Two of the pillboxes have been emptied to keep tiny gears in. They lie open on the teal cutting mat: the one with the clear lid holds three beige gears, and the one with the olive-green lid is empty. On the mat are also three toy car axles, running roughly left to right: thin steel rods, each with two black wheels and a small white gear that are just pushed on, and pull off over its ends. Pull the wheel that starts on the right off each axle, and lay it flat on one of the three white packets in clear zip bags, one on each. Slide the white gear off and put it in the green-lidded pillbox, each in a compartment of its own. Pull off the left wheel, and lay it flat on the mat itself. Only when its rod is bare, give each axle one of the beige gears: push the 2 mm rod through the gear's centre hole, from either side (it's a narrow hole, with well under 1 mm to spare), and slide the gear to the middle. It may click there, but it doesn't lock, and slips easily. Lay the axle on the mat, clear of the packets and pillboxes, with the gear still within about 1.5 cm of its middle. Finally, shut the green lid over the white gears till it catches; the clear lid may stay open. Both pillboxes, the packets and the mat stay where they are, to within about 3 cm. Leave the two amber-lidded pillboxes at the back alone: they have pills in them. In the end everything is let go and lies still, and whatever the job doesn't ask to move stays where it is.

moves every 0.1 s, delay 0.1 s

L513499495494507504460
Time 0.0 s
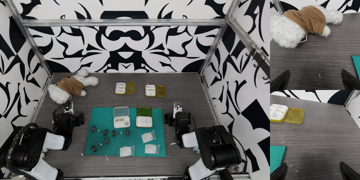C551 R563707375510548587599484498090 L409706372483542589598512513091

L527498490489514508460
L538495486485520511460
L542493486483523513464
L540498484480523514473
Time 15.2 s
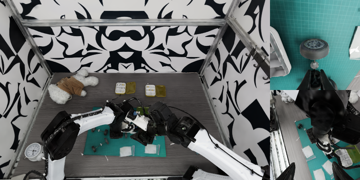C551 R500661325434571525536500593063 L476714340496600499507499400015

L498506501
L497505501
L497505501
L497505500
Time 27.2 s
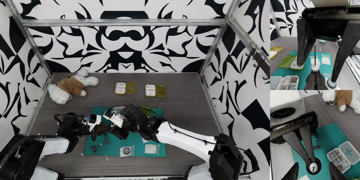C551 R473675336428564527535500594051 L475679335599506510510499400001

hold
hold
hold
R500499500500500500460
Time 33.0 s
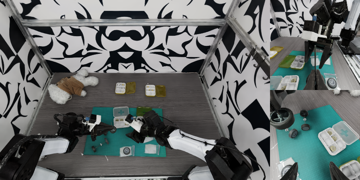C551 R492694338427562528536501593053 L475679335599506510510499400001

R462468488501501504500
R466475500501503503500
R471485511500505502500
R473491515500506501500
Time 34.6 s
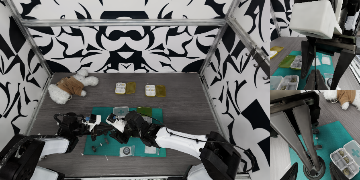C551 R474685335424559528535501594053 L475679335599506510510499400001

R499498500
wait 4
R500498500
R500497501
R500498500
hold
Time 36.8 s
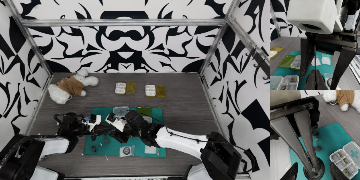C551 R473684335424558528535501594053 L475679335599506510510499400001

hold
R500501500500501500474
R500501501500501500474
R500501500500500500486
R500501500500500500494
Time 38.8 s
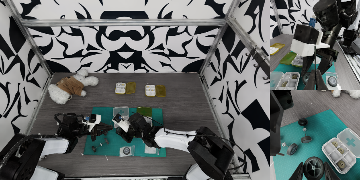C551 R481702343433566535547501588034 L474680336599507513513497401001

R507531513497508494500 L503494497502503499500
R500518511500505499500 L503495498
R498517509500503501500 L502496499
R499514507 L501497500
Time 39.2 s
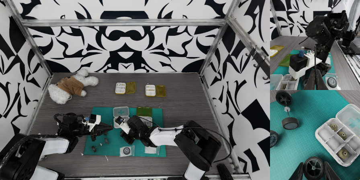C551 R484714345443574536553500585034 L474679336599506511511499401001

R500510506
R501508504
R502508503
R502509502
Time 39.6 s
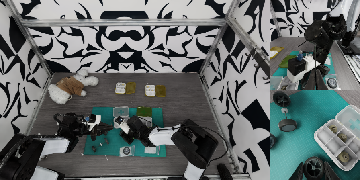C551 R484714346442573537554500584034 L474678336599506510510499401001

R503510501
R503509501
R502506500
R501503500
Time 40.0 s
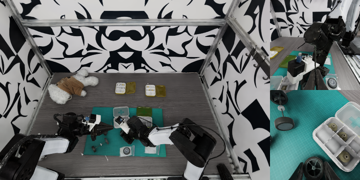C551 R484716346443573537555501584034 L474678336599506510510500401001

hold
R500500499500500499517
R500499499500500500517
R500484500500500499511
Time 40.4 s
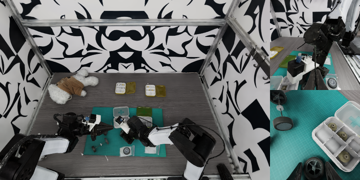C551 R484717346443573537555501583044 L474678336599506510510500401001

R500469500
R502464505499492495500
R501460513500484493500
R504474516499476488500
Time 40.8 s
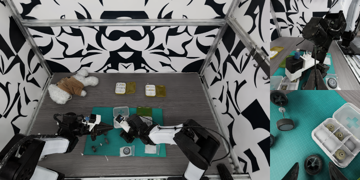C551 R485711348444575536554500584050 L474678336599506510510500401001

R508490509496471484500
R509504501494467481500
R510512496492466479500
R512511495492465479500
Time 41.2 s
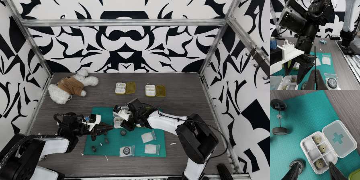C551 R485705358447581525535494593050 L474678336599506510510499401001

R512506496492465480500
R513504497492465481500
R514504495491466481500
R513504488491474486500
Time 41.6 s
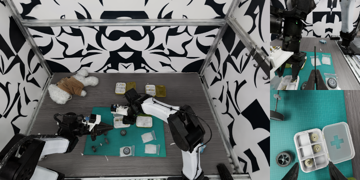C551 R486707363458590509506493600050 L474679336599506510510499401001

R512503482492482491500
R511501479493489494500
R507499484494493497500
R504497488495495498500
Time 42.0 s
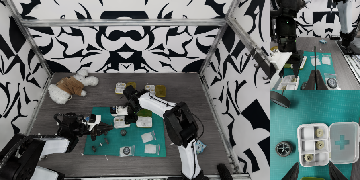C551 R488708363466594500491497600050 L474679336599506510510499401001

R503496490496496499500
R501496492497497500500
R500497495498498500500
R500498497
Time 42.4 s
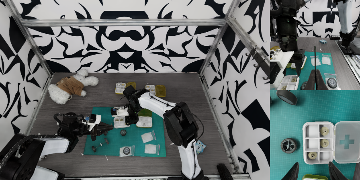C551 R489708360467594496487500599050 L474679336599506510510499401001

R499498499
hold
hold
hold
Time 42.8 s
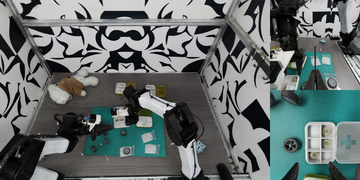C551 R489708360467594495487501599050 L474679336599506510510499401001

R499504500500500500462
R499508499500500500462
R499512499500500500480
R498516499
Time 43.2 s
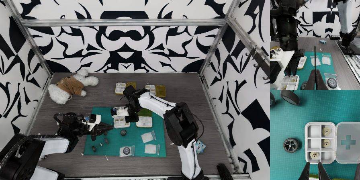C551 R489708360467594495487500599012 L474679336599506510510499401001

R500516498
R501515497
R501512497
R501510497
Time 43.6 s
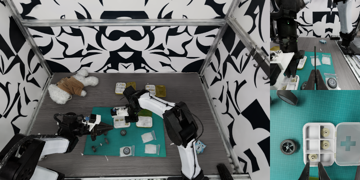C551 R489709361466594496487499599012 L474679336599506510510499401001

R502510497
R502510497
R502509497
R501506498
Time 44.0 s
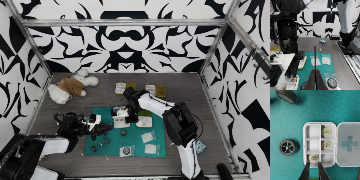C551 R489711360467594495487500599012 L474679336599506510510499401001

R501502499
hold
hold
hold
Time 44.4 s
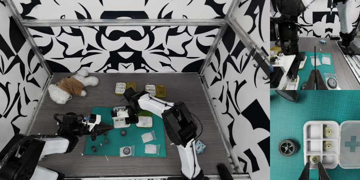C551 R489712360467594495486501599012 L474679336599506510510499401001

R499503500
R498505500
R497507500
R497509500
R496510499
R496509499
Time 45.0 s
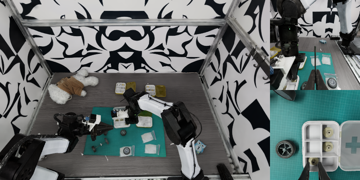C551 R489714360467594495487500599012 L474679336599506510510499401001

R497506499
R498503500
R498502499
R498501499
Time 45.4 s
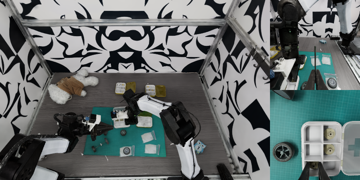C551 R489715360467594495487500599012 L474679336599506510510499401001

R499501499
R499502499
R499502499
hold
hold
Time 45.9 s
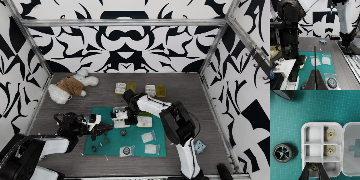C551 R488716360467594495487501599012 L474679336599506510510499401001

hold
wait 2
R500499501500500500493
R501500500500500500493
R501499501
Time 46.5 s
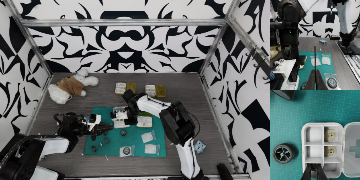C551 R488716360467594495487501599007 L474679336599506510510499401001

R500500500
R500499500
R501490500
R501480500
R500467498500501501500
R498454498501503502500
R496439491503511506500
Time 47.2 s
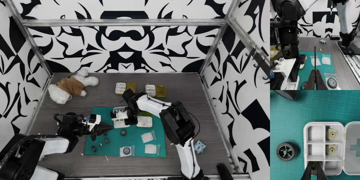C551 R489714359468595493487503599007 L474679336599506510510499401001

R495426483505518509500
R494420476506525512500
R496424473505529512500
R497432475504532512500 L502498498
